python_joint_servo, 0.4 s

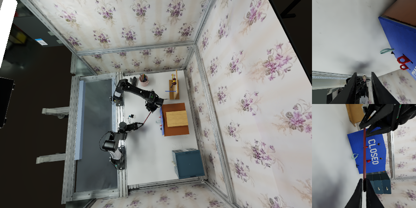R joints 75 115 27 73 67 -61, 231 -20 92, 99 14 -9, 12 -23 96, 6. L joints -23 114 92 -66 24 -72, 327 91 111, -12 -39 -91, 76 -63 17, 29. Camera 352 -168 1279, 3 27 -96, 99 -11 0
right.servo_j([1.312, 2.008, 0.463, 1.276, 1.164, -1.065])
right.gripper.move(0.006)
left.servo_j([-0.402, 1.993, 1.611, -1.149, 0.413, -1.262])
left.gripper.move(0.029)

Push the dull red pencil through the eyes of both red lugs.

right.servo_j([1.312, 2.008, 0.460, 1.276, 1.164, -1.065])
right.gripper.move(0.000)
left.servo_j([-0.371, 1.980, 1.691, -1.262, 0.409, -1.225])
left.gripper.move(0.030)
